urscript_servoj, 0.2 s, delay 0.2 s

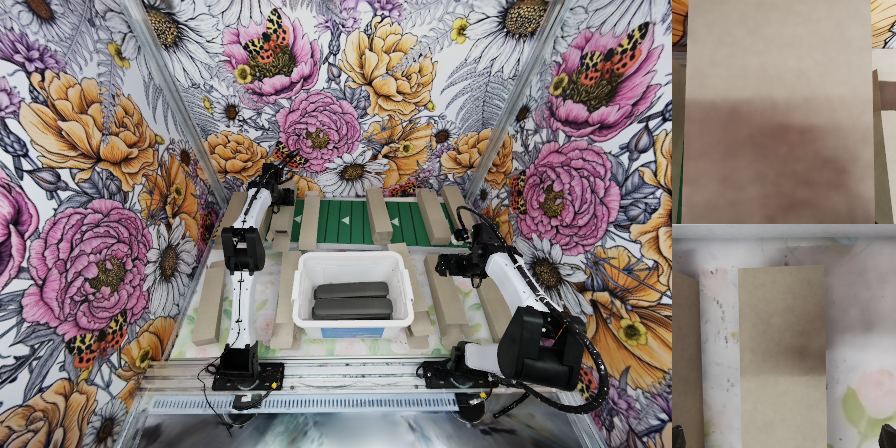R joints -13 73 51 -46 -11 -8, 283 -334 112, 42 10 -90, -1 -99 -12, 94. L joints -2 145 141 -49 5 -4, 628 260 113, 59 -12 -80, -5 -99 11, 67. Camera -176 30 853, 67 2 -74, 0 -100 -3
servoj([-0.2226, 1.2750, 0.8912, -0.7974, -0.1858, -0.1370]) # right
rq_move(3) # right
servoj([-0.0363, 2.5334, 2.4534, -0.8475, 0.0958, -0.0679]) # left
rq_move(76) # left

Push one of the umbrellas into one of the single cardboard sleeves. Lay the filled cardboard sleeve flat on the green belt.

servoj([-0.2257, 1.2758, 0.8985, -0.7951, -0.1887, -0.1410]) # right
rq_move(1) # right
servoj([-0.0327, 2.5335, 2.4481, -0.8443, 0.0930, -0.0701]) # left
rq_move(93) # left
